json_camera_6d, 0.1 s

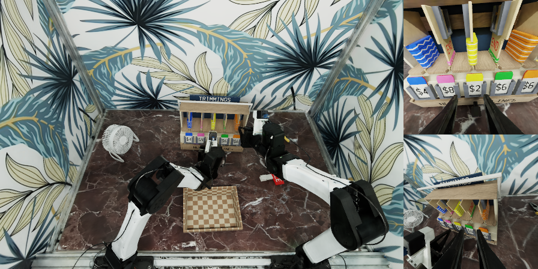R 166 -21 887, -39 -48 79, 90 0 44, 19. L 39 43 985, 5 -56 82, 100 10 0, 43. Camera 879, 2 -62 -78
{"right": {"position": [0.166, -0.021, 0.887], "rotation": [0.214, -0.879, -0.427, 0.896, 0.002, 0.444], "gripper": 0.019}, "left": {"position": [0.039, 0.043, 0.985], "rotation": [0.082, -0.820, -0.566, 0.995, 0.098, 0.002], "gripper": 0.043}}

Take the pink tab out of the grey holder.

{"right": {"position": [0.152, -0.004, 0.864], "rotation": [0.255, -0.926, -0.279, 0.758, 0.012, 0.652], "gripper": 0.020}, "left": {"position": [0.008, 0.019, 0.957], "rotation": [0.036, -0.807, -0.590, 0.997, 0.065, -0.029], "gripper": 0.043}}
